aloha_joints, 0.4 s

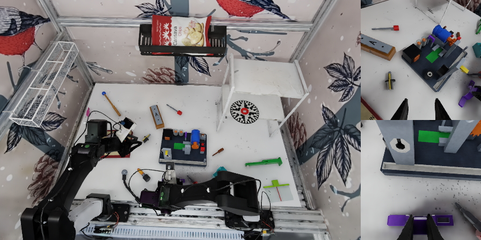R joints 86 110 67 -45 46 83, 144 26 53, 71 -3 -70, 1 -100 5, 17. L joints -2 60 41 -31 43 25, 263 181 171, 44 -68 -58, -74 -65 20, 31. Camera -108 -19 932, 54 2 -84, 4 -100 0
[-0.030, 1.056, 0.712, -0.533, 0.752, 0.442, 0.33, 1.507, 1.925, 1.178, -0.780, 0.811, 1.454, 0.18]

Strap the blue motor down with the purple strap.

[-0.030, 1.056, 0.712, -0.533, 0.752, 0.442, 0.33, 1.508, 1.886, 1.199, -0.796, 0.806, 1.455, 0.00]
